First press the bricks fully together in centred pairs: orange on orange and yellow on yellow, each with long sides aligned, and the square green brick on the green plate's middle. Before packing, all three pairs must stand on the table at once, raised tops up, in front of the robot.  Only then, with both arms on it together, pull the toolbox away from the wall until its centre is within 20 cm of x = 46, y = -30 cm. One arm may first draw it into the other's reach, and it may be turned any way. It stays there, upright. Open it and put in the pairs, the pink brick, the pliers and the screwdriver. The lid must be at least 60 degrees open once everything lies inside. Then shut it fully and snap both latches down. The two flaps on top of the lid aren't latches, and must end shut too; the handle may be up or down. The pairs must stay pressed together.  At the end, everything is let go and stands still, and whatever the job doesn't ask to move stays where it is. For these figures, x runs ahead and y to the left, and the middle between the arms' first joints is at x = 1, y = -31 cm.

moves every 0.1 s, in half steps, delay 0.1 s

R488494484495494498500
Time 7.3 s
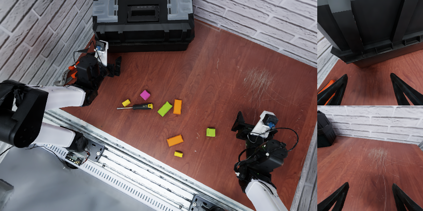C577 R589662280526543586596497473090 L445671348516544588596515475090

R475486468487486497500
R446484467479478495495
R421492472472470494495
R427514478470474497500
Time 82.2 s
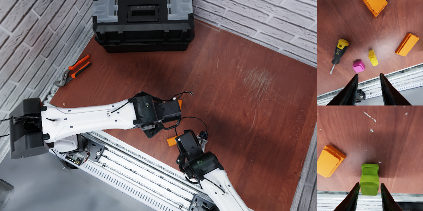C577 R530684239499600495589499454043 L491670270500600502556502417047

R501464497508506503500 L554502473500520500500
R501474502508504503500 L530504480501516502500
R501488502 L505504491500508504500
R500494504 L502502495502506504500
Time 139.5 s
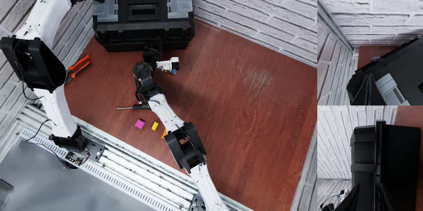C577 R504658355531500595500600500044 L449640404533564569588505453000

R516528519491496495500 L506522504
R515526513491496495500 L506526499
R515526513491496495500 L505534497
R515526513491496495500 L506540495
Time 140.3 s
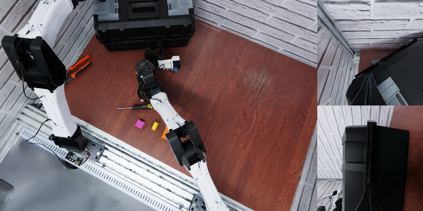C577 R506663357529505596503600494000 L449640407534559573588507453000

R504484500 L503544479484498504500
R502484499 L503544479484498504500
R503484501 L503544479484498504500
R503484501 L503544479484498504500
R502484499 L500544478484498504500
R502484499 L496544479484498504500
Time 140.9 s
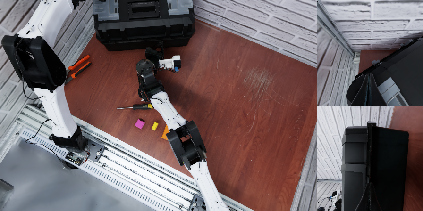C577 R506663357529505595503600494000 L449640408534559573588507453000

R500486500 L496542478483498502500
R499486498 L497542477483498502500
R499486498 L497542477483498502500
R497490499 L497542477483498502500
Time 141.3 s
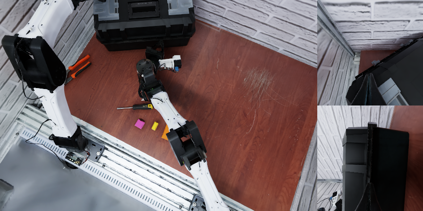C577 R506663357530505595503600494000 L449640408534558574588507453000

R497490499 L496540478481498503500
R499490498 L496542478481498503500
R499490498 L496540479481498503500
R497492499 L498540479483498502500
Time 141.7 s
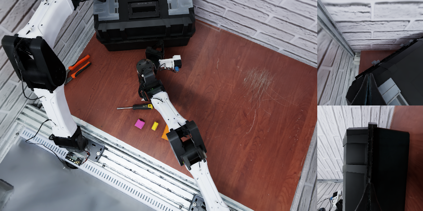C577 R507662358530504595503600495000 L449640408534558574588507454000

R495496498 L496540479483498502500
R495496498 L496540479484498504500
R495496498 L496540479484498504500
R495498498 L496540479484498504500
R496498497 L496538479484498504500
R496498497 L496540479483498502500
R497498499 L496538479484498504500
R497498499 L496538479484498504500
R497498499 L496538479484498504500
R497498499 L496540479484498504500
R497498499 L496540479484498504500
R497498499 L496540479484498504500
L496540479482498504500
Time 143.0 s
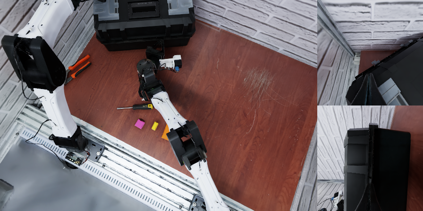C577 R507662358530504595502600496000 L449640408534558574588507454000

R499498498500500500540 L496540479482498504500
R499498498500500500540 L496538479482498504500
R500498500500500500530 L496540479482498504500
R500498500500500500505 L496540479482498504500
L496538479482498504500
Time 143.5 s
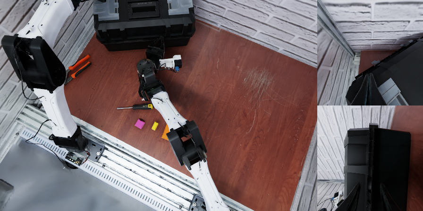C577 R507662358530504595502600496043 L449640408534558574588507454000

L496538479482498504500
L496540479482498504500
L496540479482500504500
R492502479 L496538479482498504500
R486502462 L496538479482498504500
R485502452 L496538479484498504500
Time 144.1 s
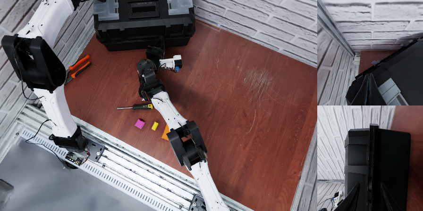C577 R508662356530505595503600494043 L449640408534558574588507454000

R480496463 L496540479482498504500
R478496469505498502500 L496540479482500504500
R484502472 L496540479482498504500
R488508472 L496540479482498504500
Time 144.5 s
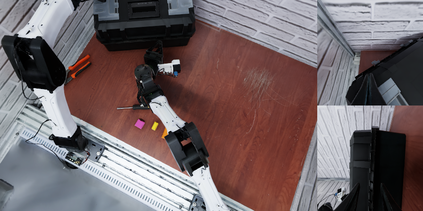C577 R505661351530504595503600495043 L449640408534558574588507454000

R489506474 L496538479482498504500
R486504476 L496538479482498504500
R486504476 L496540479482498504500
R486504476 L496538479484498504500
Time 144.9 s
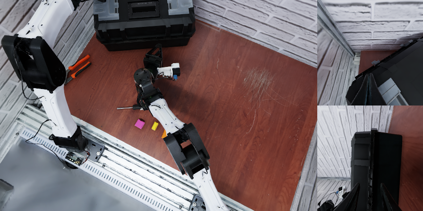C577 R504661347530504595502600496043 L449640408534558574588507454000

R488506479 L496538479482500504500
R490506485 L496540479482498504500
R492508488 L496538479482498504500
R494510492 L496538479482498504500
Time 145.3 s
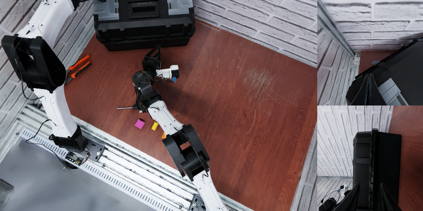C577 R504660346530503595502600496043 L449640408534558574588507454000

R494512492 L496538479482498504500
R492512493 L496540479482498504500
R493512495 L496538479484498504500
R493510495 L496538479482500504500
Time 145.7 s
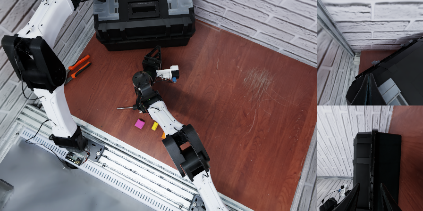C577 R503660345530503595502600496043 L449640408534558574588507454000

R494508496 L496540479482500504500
R499508498 L496538479484498504500
R500506500 L496538479481498503500
R503506501 L496538479482498504500
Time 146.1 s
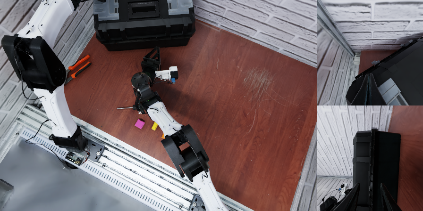C577 R502661345530503595502600496043 L449640408534558574588507454000

R503506501 L496538479482498504500
R503506501 L496538479482500504500
R503506501 L496540479482500504500
R503506501 L496538479482498504500
R503506501 L496538479484498504500
R500506500 L496538479484500504500
R500504500 L496540479482500504500
R500504500 L496540479482498504500
R501504502 L496538479482498504500
R500504500 L496538479482500504500
L496538479482500504500
L496538479484498504500
L496538479484498504500
L496540479482500504500
L495520471482500504500
L492502466482500504500
L489478459481500503500
L487454451484500504500
L492458457487500502500
L497462468494502501500
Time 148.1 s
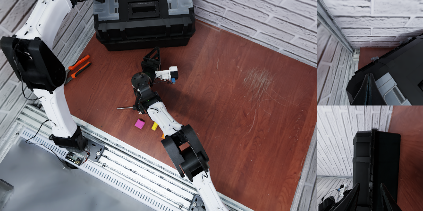C577 R503661345530503595502600496043 L448639403533564569589505454000

L498464483
L499464489
L499464489
L500464491
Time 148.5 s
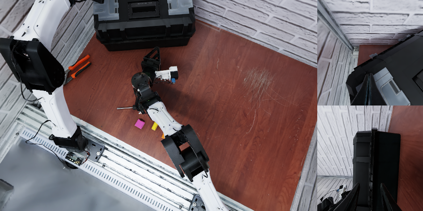C577 R503661345530503595502600496043 L448639402533566568589504454000

L499464494
L500466500508502498500
L503466505511502499500
L503466510513500498500
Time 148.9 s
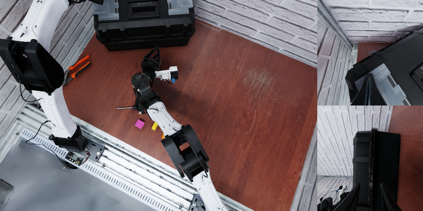C577 R503661345530503595502600496043 L448639399532569565588503453000

L502466513513500498500
L502468513513500498500
L502472513511500499500
L502480513508500498500
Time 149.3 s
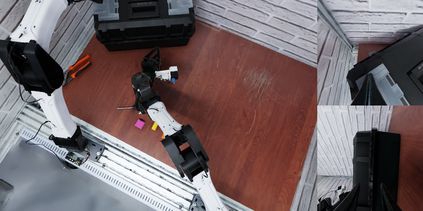C577 R503661345530503595502600496043 L448637400533567567588504453000

L502488508506500499500
L501498506
L501504502
L500508500
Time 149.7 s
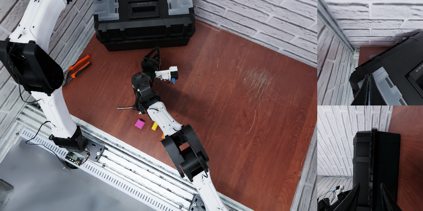C577 R503661345530503595502600496043 L448634401533564569588505453000

L499510498
L501510497
L499510498
L501510497
L501510497
L499510498
L499506498
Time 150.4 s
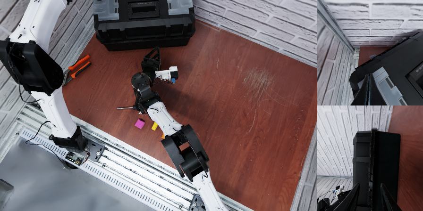C577 R503661345530503595502600496043 L448635401533564569588505453000

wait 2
R513502513 L501510506
R524502526500498500500 L503516514502500499500
R540502545500494500500 L503526525504498498500
R554500560500492500500 L504538536
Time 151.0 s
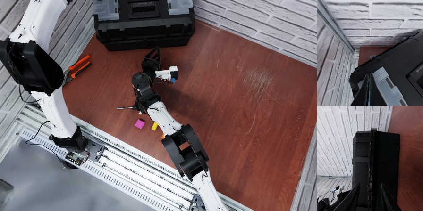C577 R504662346529503596502600496043 L448634402533563570588506453000

R547496550500494500500 L503542532
R540496549500492500500 L504552531497498499500
R524498544500490500500 L503550530
R512498543500488500500 L503538528501498497500
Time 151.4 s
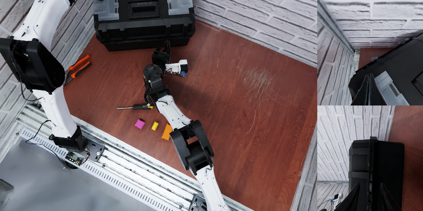C577 R514661354530503595502600497043 L449638404533563571588506453000

R509500540500490500500 L503534523
R508500538498492501500 L503534519
R511498535498494501500 L502542513
R509498527 L500546509495498498500
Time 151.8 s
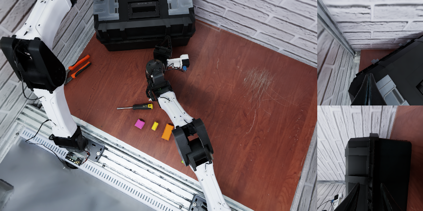C577 R514662359527503596502600497043 L449638406533560573588507454000

R507500523 L500546509493498499500
R505500524 L500542509495498498500
R506500526 L500544509495498498500
R507500519 L500544509495498498500
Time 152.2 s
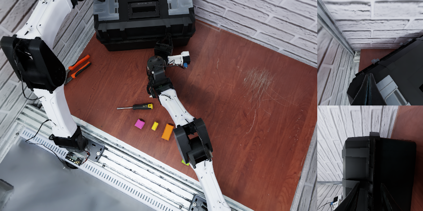C577 R514662362527503596502600496043 L449640406533560573588507454000

R509500513 L500544509493498499500
R506498508 L501548506493498499500
R504496509 L500546504493498499500
R504494509 L500546504491498500500
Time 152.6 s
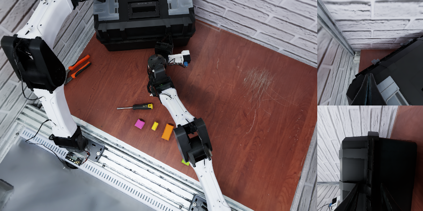C577 R515662362527504596503600495043 L449640407534559574588508454000

R504494507503496501460 L498546501488498499500
R505494506503498501460 L498546501488498499500
R504496504503498501478 L498546501488498499500
R504500503499500498488 L500546500488498499500
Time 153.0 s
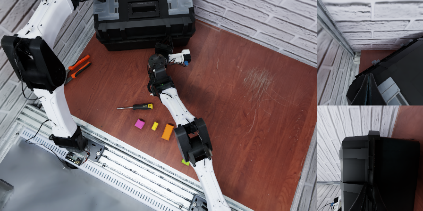C577 R515662363526503597501600497012 L449640407534558574588508454000

R504498503499500498488 L500546500488498499500
R504498503499500498488 L499544498488498499500
L498542496487498502500
L498542492487500502500
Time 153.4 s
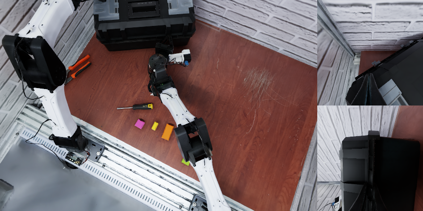C577 R515662363525503597501600497012 L449640409534557575589507454000

L497540490486500503500
L496540488486500503500
L496540488486500503500
L496538487486500503500
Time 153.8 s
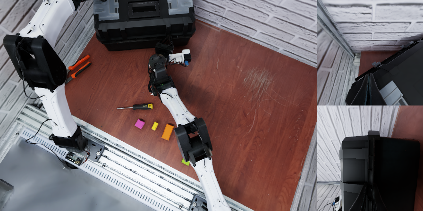C577 R515662363525503597501600497012 L449640409534557575589507454000

L497538486486500503500
L497538486486500503500
R518498491499496498490 L509528473485506505500
R536498482499490498490 L521516461485512505500
R558500473496486497490 L535522436483516506500
R573496466496486497490 L543526416486520507500
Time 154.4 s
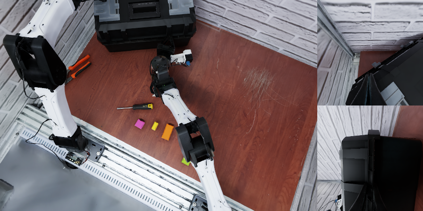C577 R518662362519501598501600498012 L450641408536558573588506452000

R561496474496490497490 L535524422488516508500
R565496473496490497490 L539522416488516508500
R571498472495490498490 L542522410487518509500
R570500470495492498490 L540522409487518509500
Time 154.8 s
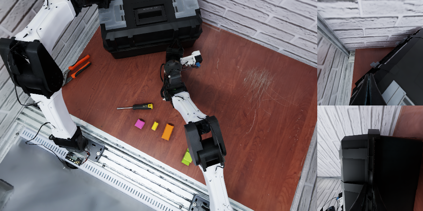C577 R525662359510501600501600499012 L455641398540559570585506447000

R574498470495490498490 L543522403487518509500
R578498468495490498490 L543522398487518509500
R577498466495492498490 L543522398487518509500
R582498466495490498490 L547522396487520509500
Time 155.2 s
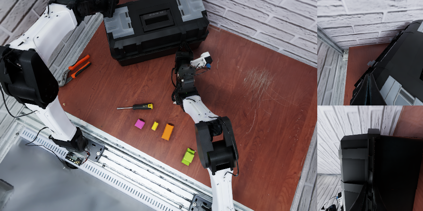C577 R533662356500502600501600498012 L461640387544560567581507441000

R585496465496490497490 L548524394486520512500
R577496466496492497490 L541524402486518512500
R581496465497490499490 L544524400486518512500
R582496466496488500490 L542524396486518512500
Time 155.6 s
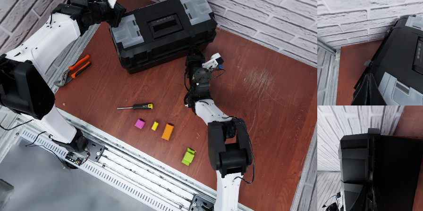C577 R541662353490502599501600498012 L469640377548561563576508435000

R575496467496490500490 L537526404486516512500
R578494468496488500490 L540526400484516512500
R580494467497488499490 L541526397484516512500
R573496468496488500490 L536526402484514512500
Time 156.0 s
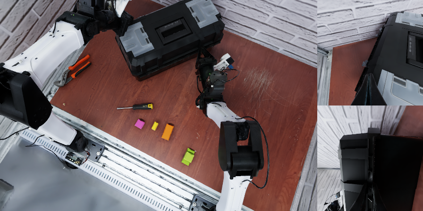C577 R550662350480502598501600498012 L476640366552562559571508430000

R576494469496486500490 L538526396486516512500
R576494469496484500490 L538526396486514512500
R570494470496484500490 L532526402486512512500
R571494472496482500490 L535524400484512512500
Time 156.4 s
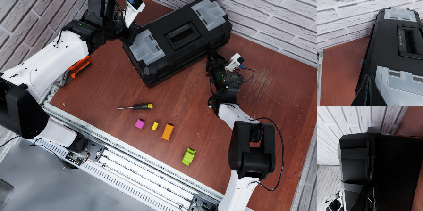C577 R559662348469502595502600498012 L485640355556563554564508424000

R569494473496480502490 L535524400484512512500
R560492477496480502490 L527524406486510512500
R558492482498476501490 L529524405487512513500
R556492488499472503490 L529524405487512513500
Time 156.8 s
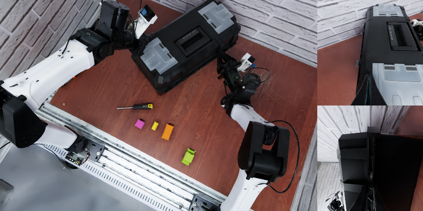C577 R568662346459504591502600497013 L494640344559565548558507419000

R545492491499476503490 L518524420487508513500
R543492492499474503490 L519522417487510513500
R538492495500472504490 L517520418487512515500
R530492497500476504490 L510518426489510514500
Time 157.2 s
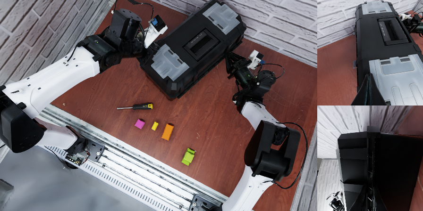C577 R575662347448504585503600497013 L501640335561566543552507415000

R523492497500476504490 L509516428489510514500
R516492496500478504490 L506516435488510512500
R513492498500478504490 L506514435487510513500
R509492496500480504490 L503512438487510513500
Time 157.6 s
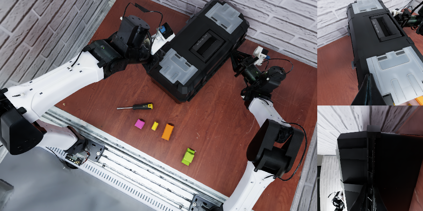C577 R579662348440503580503600498012 L505640329562568540548508413000

R504492494499484503490 L497512448488508512500
R501492493497484504490 L497510453490508512500
R499492494497484504490 L497510454489510510500
R499492494497484504490 L500508455489510510500
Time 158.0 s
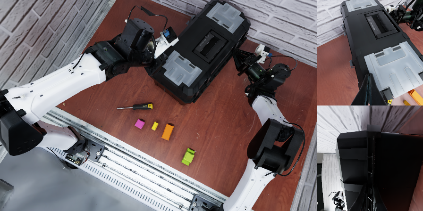C577 R580662349436503577503600498013 L507640326561569538546507412000

R497492495498484505490 L501508457491512509500
R496492493500484504490 L502506459491512509500
R494492492500484504490 L501506462493512508500
R491492491498488505490 L498506465493510508500
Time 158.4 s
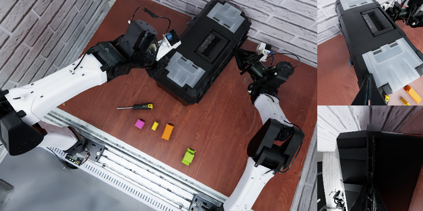C577 R581662350433503574503600498012 L508640324561571535544506410000

R490492489497490504490 L496506469495508507500
R488492490497490504490 L497506470495508507500
R488492490497490504490 L497506470495508507500
R490492489497492504490 L497506470495508507500
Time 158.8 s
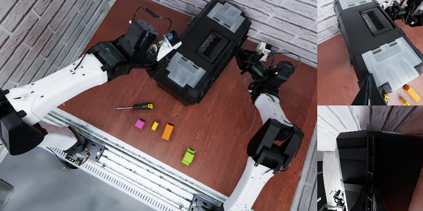C577 R582662350433503574503600498012 L508640323561571534543506410000

R488492490499492503490 L496506473495508507500
R489492492499492503490 L496506478496506504500
R488492495499494503490 L495506480496504504500
R488492495499494503490 L496506482497504504500
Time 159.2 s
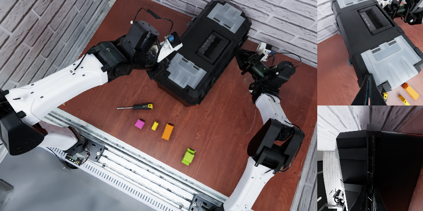C577 R582662350432503573503600498012 L508640322561572533542506410000

R488494495499494503490 L494506483497504504500
R489494496499494503490 L495504485496504502500
R489494496 L495504485
R489494496 L493506486
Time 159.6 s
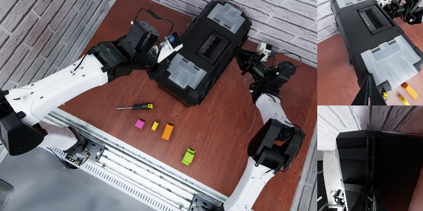C577 R582662349432503573502600498012 L508640321561572533542506409000

R489494496 L489496492487502497500
R492494497 L485486496480500492500
R495494498 L480476510470496484500
R496496502 L478466524462492477500
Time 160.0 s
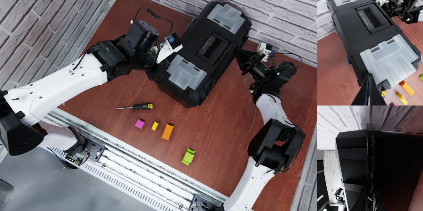C577 R582662349430503571502600498012 L507640319562574525539498408000

R497498504 L483464546459486471500
R497498504 L488460562459484467500
R497498504 L499462574463484462500
R499498503 L510458580466484459500
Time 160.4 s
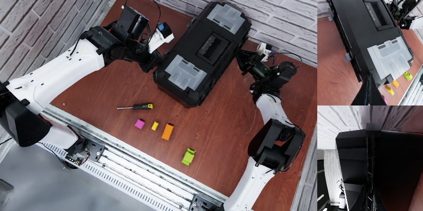C577 R582662348430502571502600498012 L503643325566575509545470416000

R499498503 L523452587471484454514
R499498503 L527446591476486452509
R499498503 L528450598478484451516
R499498503 L529452604480484450508
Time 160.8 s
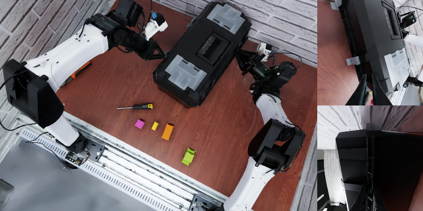C577 R582662348430502571502600498012 L504647334575567497547445431012

L532454609480484450517
L534454613481484449512
L533458616481484449518
L533460616482482451512
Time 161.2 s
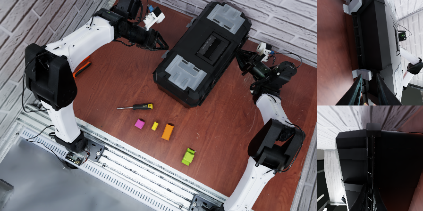C577 R582662348430502571502600498012 L507652346584553491543424451034

L524450593496488460507
L524450593498488461513
L525448599497488459512
L522448594502488463507
